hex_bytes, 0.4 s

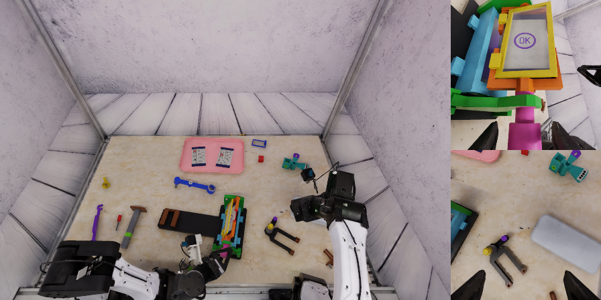R 258 698 378, -14 82 55, 97 -1 25, 78. L -5 797 256, 68 27 68, 43 -90 -7, 52. Camera 892, 0 75 66, 100 0 0

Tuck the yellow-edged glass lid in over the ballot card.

8008008008008008002117FA80180081081C81879F
